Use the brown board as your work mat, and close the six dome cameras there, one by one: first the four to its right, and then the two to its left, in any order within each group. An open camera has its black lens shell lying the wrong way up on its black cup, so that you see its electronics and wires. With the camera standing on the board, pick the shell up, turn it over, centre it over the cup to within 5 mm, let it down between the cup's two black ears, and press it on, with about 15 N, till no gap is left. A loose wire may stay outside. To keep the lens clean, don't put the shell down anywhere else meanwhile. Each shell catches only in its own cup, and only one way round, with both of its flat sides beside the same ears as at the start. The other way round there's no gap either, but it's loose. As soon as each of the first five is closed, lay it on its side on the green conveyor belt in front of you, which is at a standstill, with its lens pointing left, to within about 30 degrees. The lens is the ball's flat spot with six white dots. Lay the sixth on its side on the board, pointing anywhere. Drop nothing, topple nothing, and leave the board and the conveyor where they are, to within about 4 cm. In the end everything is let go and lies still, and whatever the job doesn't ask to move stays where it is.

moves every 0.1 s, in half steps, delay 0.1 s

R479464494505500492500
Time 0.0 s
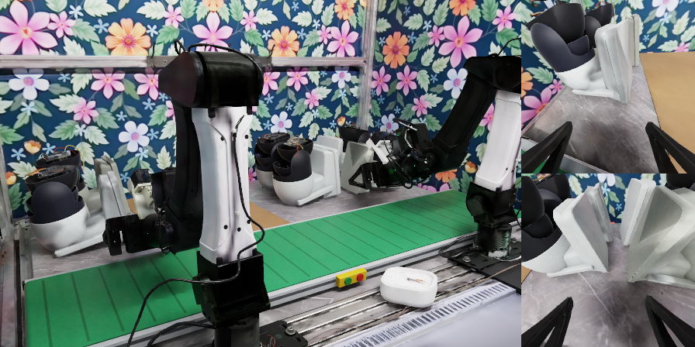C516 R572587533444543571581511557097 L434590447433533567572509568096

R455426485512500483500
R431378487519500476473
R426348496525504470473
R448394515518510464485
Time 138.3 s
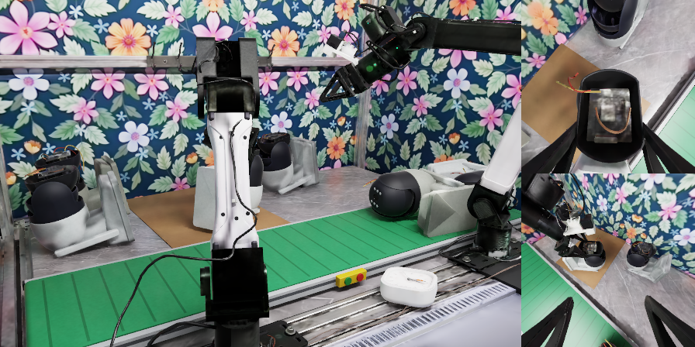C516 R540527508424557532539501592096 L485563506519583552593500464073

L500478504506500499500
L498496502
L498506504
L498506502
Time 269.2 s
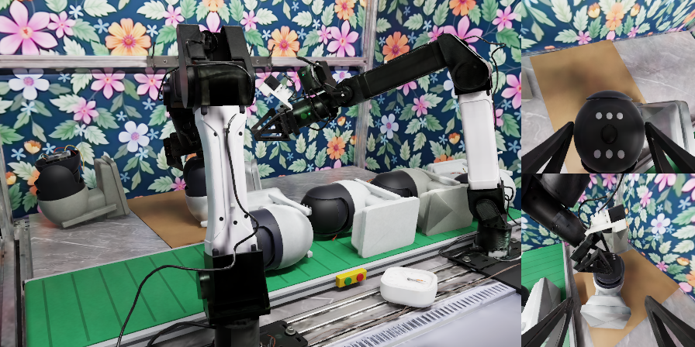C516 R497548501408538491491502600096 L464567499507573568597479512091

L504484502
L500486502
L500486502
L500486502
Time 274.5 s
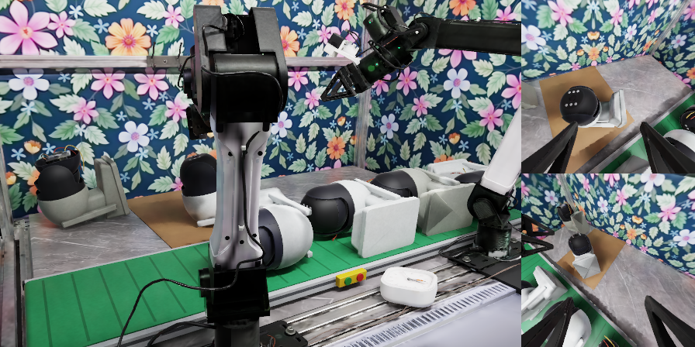C516 R541526507424556532539500592096 L483546483509548587598483500077

R496504502 L539632510494490495500
R496504500 L509602513490488497500
L493598507482488498500
L490600495474492499500
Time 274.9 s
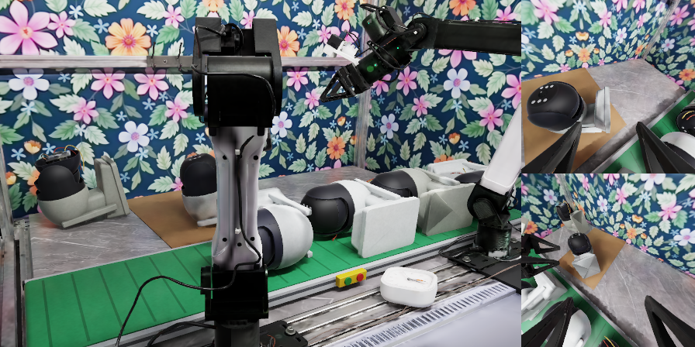C516 R541527508424557531539501592096 L491552484510539592598481498071

L493608489470494499500
L495618487466496498500
L496620485464496498500
L497610486466496498500
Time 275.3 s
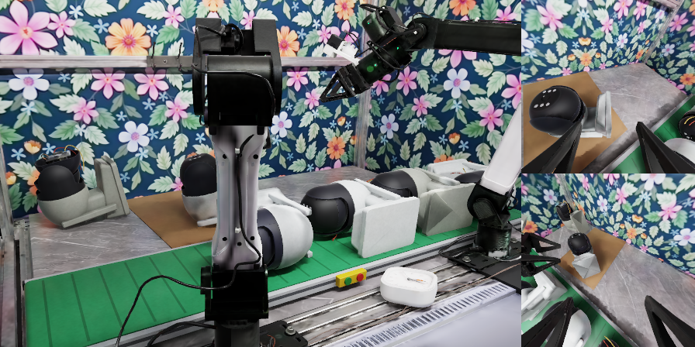C516 R541527508424557531539501592096 L491555485508540591598481500071

L497576486476498499500
L499542488486498501500
L501518494492500501500
L500508498
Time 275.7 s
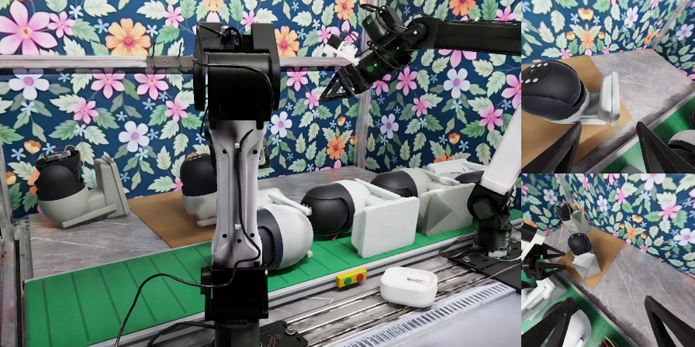C516 R541527508424557531539501592096 L490564483507548587598481503071

L502504498
hold
L502496502
L500494502
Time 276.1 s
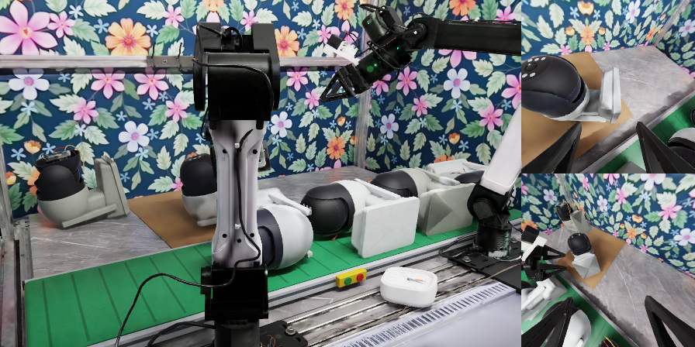C516 R541527508424557531539501592096 L490565483507551586598481504071

L500494504
L500494504
L500494504
L500494502
L500494504
L500494504
L501508526502504500500
L503522551502506500500
L504532575504506500500
L507528585508504501500
L510512579512504499500
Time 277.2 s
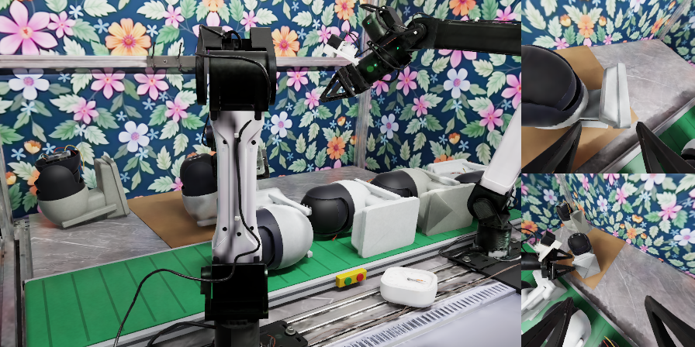C516 R541527508424557531539501592096 L490575491507555583598482504071

L513498572514504499500
L507484549514502499500
L505478531514502499500
L503478514512500499500
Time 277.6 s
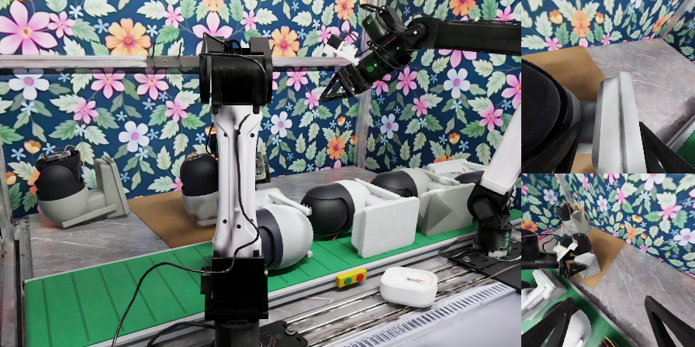C516 R541527508424557531539501592096 L491577498508554584598482502071

L503480510510500499500
L503484508508500499500
L503486506506500499500
L501488506
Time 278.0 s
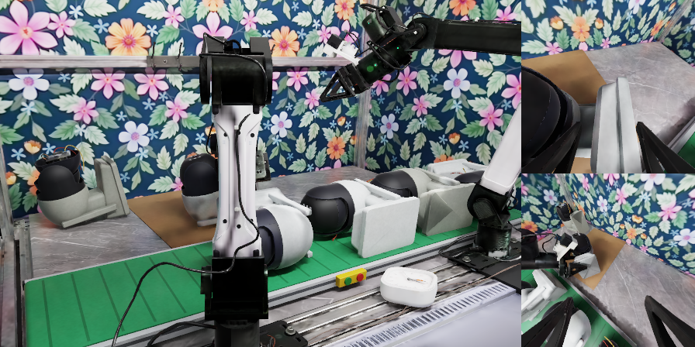C516 R540527508424557532539501592096 L491576499508552585598482502071

L502492504
L500494502
L500496502
hold
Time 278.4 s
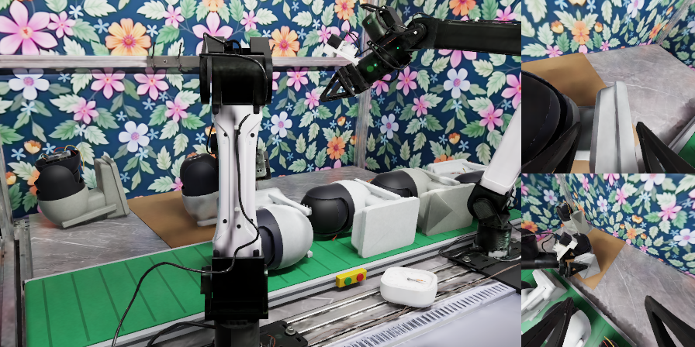C516 R540527508424557532539501592096 L491575500508550586598482501071

hold
hold
L500498500500500500460
L500498500500500500460
L500498500500500500460
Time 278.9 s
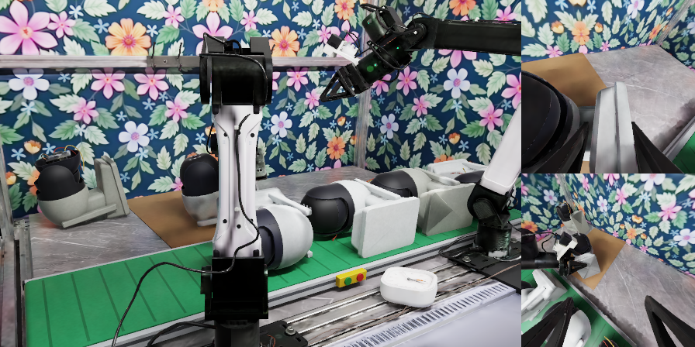C516 R540527508424557532539501592096 L491575500508550586598481501046

L500498500500500500461
L500500500500500500461
L500498500500500500461
L499474506508500503490
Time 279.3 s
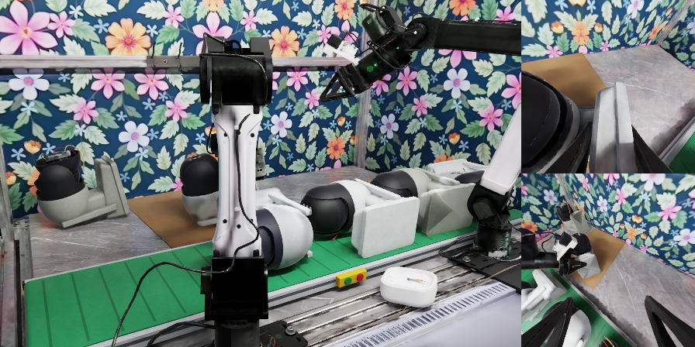C516 R540527508424557532539501592096 L491575500508550586598481501040

L499448514516502504490
L499422514518502504490
L498396516520502504490
L489368509516494498490
L479340504515488490490
L458312483508476477490
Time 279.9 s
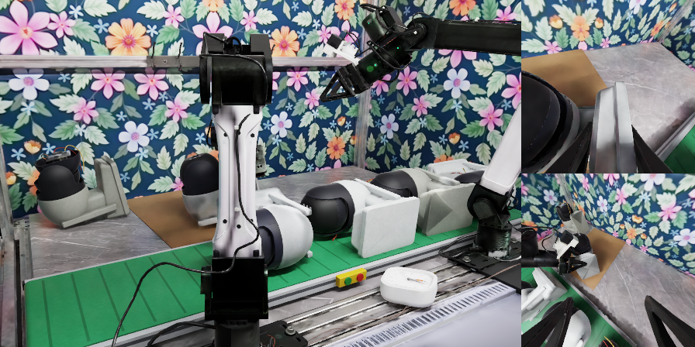C516 R540527508424557532539501592096 L492573500509555583598478504040

L439300467504464466490
L414316437494456459490
L405346411487452454490
L406388381477452451490
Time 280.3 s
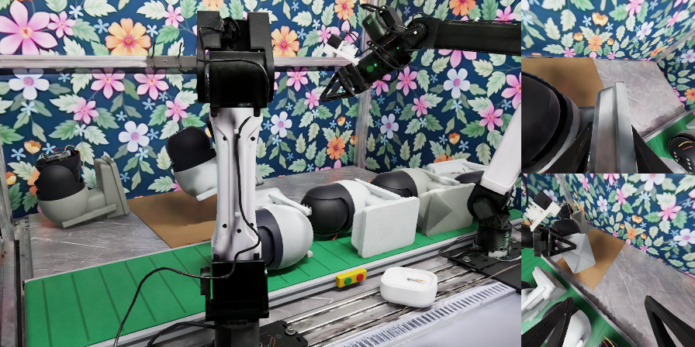C516 R540527508424557532539501592096 L483549496504557582590462522040

L412416366469452450490
L419440353467454448490
L426452345467456448490
L436470340467456448490
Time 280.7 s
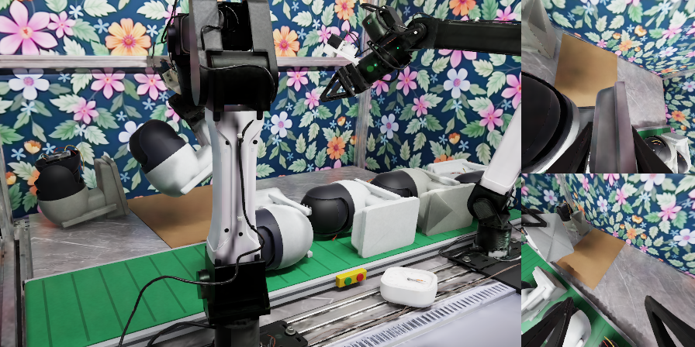C516 R541527508424557532539501592096 L466539478498570571567449553040

L444486341467456448490
L460506349465458446490
L471520354466460444490
L482536365464460442490
